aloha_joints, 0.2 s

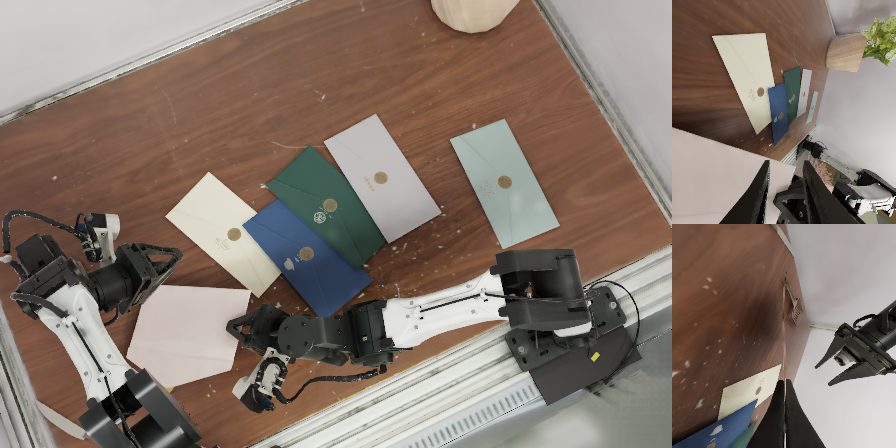R joints 73 110 70 11 21 -80, 213 190 132, 55 66 -51, 33 39 86, 2. L joints 12 103 80 -70 55 4, 343 240 162, 14 -81 -57, 11 -56 82, 35. Camera -50 149 1398, 26 -13 -96, -43 -90 0
[0.213, 1.792, 1.395, -1.230, 0.960, 0.063, 0.38, 1.270, 1.913, 1.225, 0.185, 0.375, -1.405, 0.02]

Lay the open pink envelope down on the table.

[0.212, 1.777, 1.395, -1.225, 0.959, 0.061, 0.39, 1.265, 1.952, 1.233, 0.196, 0.362, -1.401, 0.00]
